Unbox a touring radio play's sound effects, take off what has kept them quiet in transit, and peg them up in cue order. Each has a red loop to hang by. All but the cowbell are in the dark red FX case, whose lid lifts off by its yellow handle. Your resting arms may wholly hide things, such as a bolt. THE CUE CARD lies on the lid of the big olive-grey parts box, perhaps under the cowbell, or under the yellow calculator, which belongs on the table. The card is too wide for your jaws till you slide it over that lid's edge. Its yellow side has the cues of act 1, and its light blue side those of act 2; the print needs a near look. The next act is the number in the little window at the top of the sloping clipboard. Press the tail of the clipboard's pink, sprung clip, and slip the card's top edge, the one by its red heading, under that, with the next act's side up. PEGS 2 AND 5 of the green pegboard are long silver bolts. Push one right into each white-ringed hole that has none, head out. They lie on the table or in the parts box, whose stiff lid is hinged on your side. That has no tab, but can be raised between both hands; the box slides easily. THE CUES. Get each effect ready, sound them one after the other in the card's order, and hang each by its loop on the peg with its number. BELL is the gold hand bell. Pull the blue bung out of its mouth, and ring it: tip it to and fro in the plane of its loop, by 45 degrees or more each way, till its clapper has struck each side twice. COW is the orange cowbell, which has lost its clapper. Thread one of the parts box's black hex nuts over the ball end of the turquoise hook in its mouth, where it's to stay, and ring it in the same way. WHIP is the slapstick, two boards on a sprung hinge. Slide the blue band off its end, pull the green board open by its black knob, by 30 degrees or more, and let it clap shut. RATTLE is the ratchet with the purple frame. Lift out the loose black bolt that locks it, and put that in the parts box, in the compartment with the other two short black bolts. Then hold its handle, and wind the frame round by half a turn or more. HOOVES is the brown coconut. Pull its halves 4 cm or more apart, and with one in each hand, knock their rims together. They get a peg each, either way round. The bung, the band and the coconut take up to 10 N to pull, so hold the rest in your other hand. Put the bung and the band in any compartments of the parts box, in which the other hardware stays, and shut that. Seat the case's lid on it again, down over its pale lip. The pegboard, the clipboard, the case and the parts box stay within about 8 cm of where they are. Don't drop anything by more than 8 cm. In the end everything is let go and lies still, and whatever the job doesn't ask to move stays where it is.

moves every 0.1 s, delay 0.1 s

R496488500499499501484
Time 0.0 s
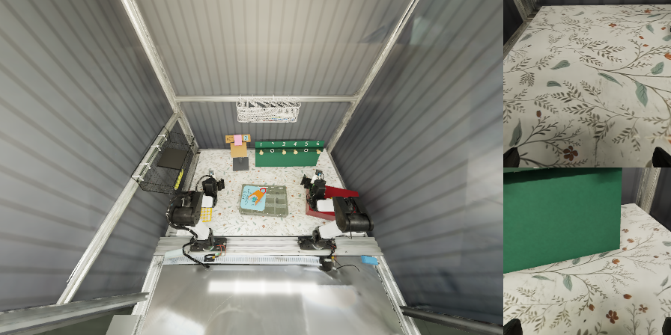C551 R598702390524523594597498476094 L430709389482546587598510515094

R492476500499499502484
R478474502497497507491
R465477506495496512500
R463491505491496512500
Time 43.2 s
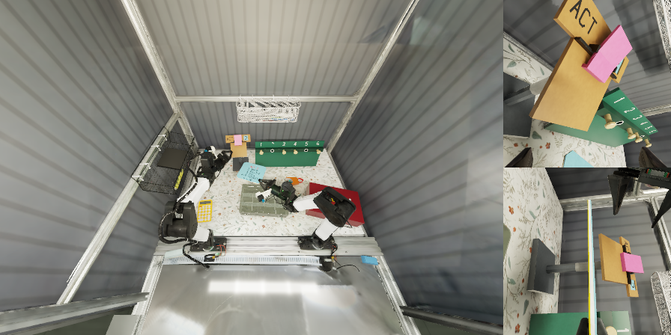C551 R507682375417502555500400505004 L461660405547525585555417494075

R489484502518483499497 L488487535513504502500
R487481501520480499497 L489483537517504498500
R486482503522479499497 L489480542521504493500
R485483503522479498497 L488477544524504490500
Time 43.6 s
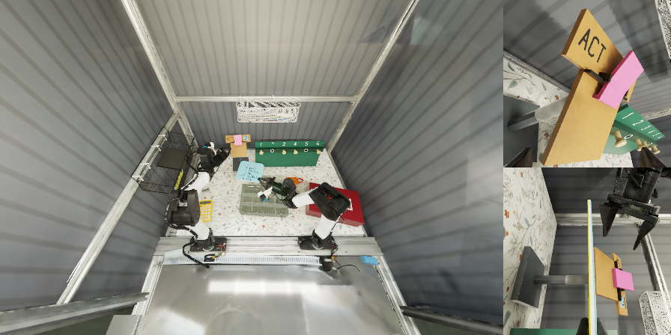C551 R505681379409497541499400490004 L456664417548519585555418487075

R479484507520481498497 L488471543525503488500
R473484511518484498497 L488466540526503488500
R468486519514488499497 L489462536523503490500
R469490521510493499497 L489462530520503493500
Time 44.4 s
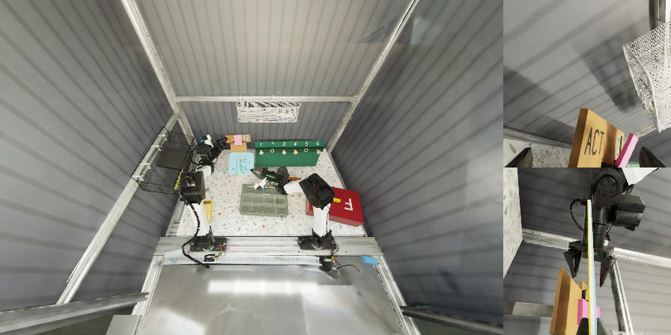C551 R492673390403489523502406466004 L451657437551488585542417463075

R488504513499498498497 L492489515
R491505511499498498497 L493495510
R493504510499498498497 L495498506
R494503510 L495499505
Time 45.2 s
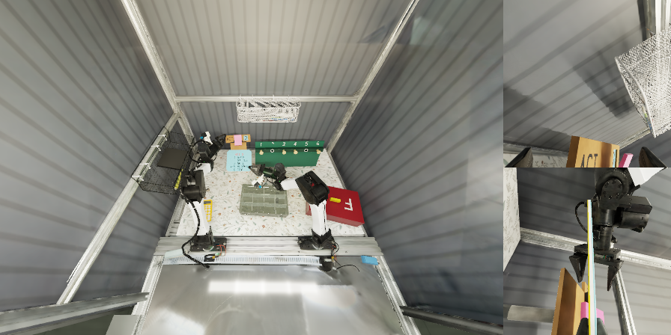C551 R489674396403489522503406465004 L449655440552485584541418460075

R496504506498499498497 L498501502
R496503504498499498497 L500501501
R496502504 L501501501
R496502504
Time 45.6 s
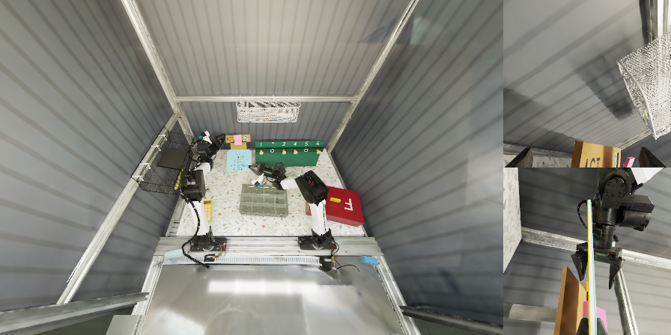C551 R489674397403490522502406466004 L448655441551485585541418461075

R496502504
R497503503
R498503501
R499502500
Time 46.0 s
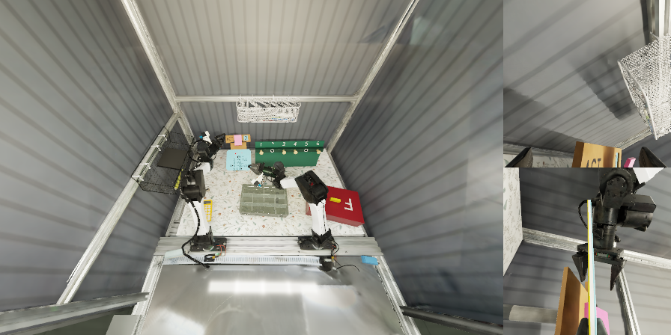C551 R488675398403491522501406467004 L448655441551486585541418461075

hold
hold
hold
hold
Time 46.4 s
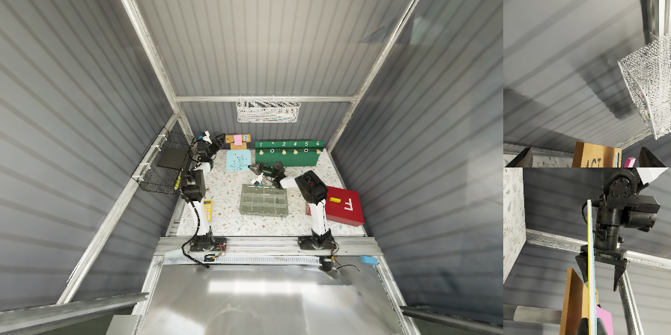C551 R488675398403492521501405467004 L448655441551486585541418461075

hold
R502502503502500500497 L509500500500507500500
R504505507503499500497 L517500500500513500500
R505508510504499500497 L526501500500520500500
R507509512505499500497 L531502498500525500500
R506505512506499501497 L534502496499528500500
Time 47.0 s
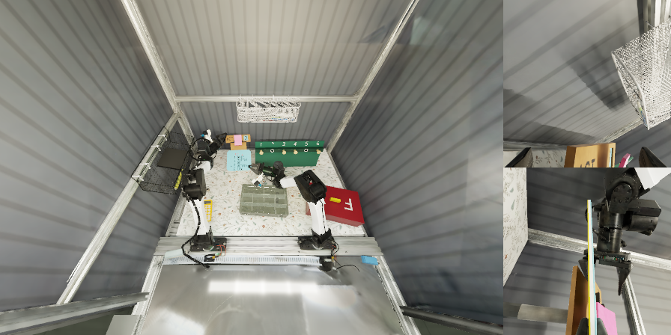C551 R489678400402492520500406466004 L453654443563484576535418454075

R504501513507499501497 L534502494499529500500
R503499510505500501497 L532501492499529500500
R503499505503501501497 L530501492499530500500
R503500502 L527501491499529501500
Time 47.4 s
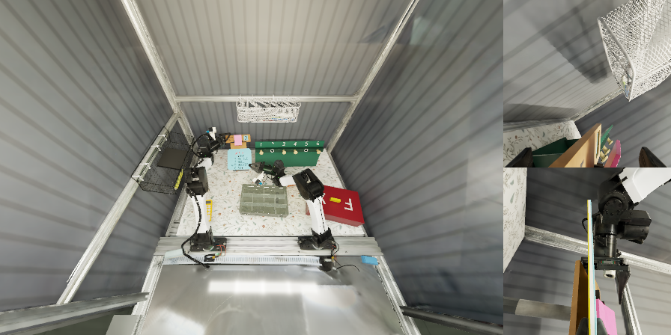C551 R489678403402491518501408461004 L460654443579484559522418447075

R502500501 L525502490499529501500
R502500501 L519502489498525501500
R502500501 L515502490498522500500
R502500501 L510503491497514500500
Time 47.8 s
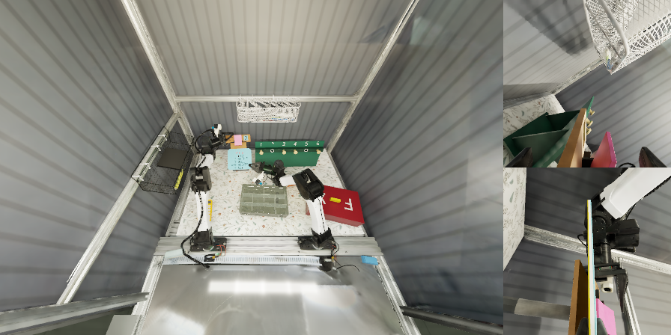C551 R489678403402490518502408461004 L465654443592483536508419442075

R502501501 L506502492497508500500
R502502501 L504502494497504500483
R502502501 L503500496498502500483
R501503501 L503500498499501500490
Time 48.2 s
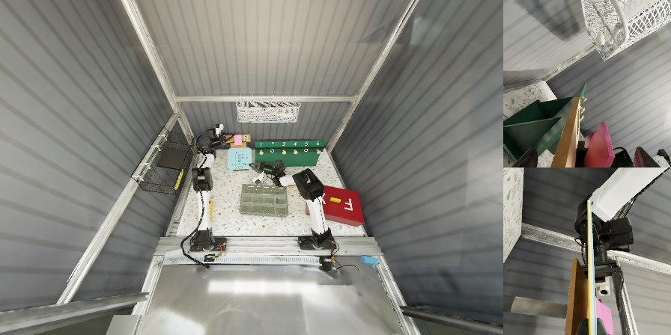C551 R490678403402489519502409460004 L467655441595484527503418443064

R501503500 L502500500
R500503499 L502500500
R500503499
R500502499 L501500500499500499485
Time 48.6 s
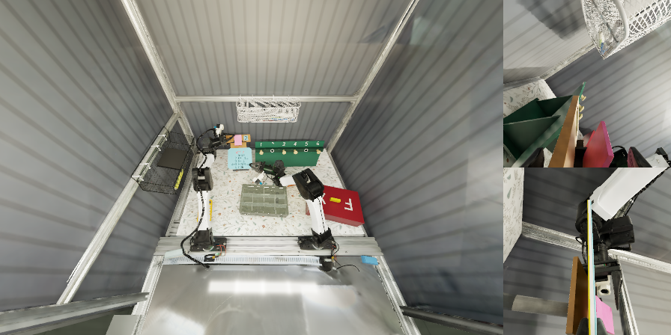C551 R490678404402489519502408460004 L467655441595484526502418443059

L500500500499500499485
L500500501499499499492
L501497500
L501498500
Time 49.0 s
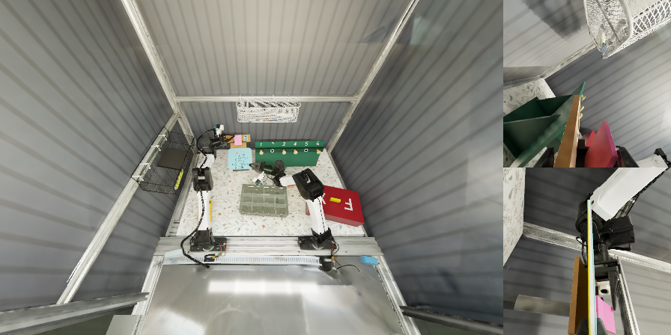C551 R490678404402490519502408460004 L467655441595484526502417444045

L501497500
L500498501501499500490
L499499502501499500490
L500499502501500500486
L500499501503500501490
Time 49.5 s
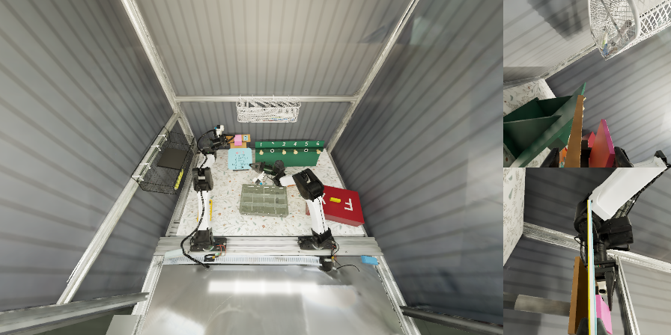C551 R490678404402490519502408460004 L467656442595484528502416446035

L500498501503500501487
L501498500503501501491
L501497500503501501486
L501497500504501501487
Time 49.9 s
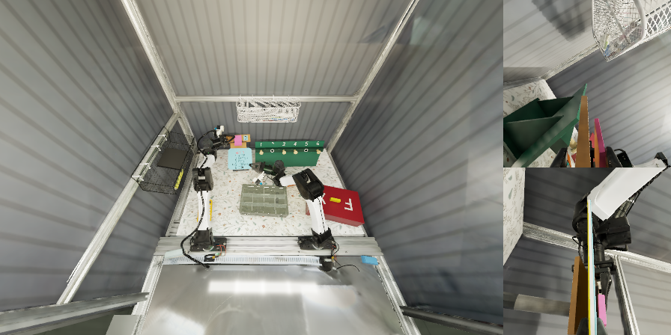C551 R490678403402490519502408460004 L467657442595484528502416446026

R500499504 L499498500503501501488
R499498508 L495502501502500502492
R499496513499500499497 L494503502502500502493
R499493517 L494503502502500502493
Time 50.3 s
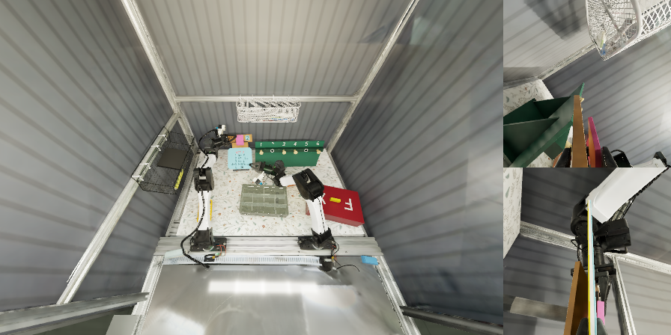C551 R490677404402489519502409459004 L470656442595483527500416445021

R499492520500500499497 L494503502
R500493520 L494503501
R500494520501500499497 L495502501
R500495519 L495502501
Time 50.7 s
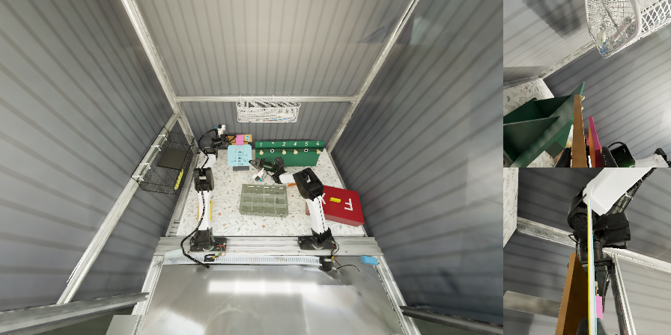C551 R489674408402489519502409458004 L469656442595484526501417444021

R500496515 L496502501
R500497512 L496502501
R501498511 L497502501499500500514
R501498510 L497502501
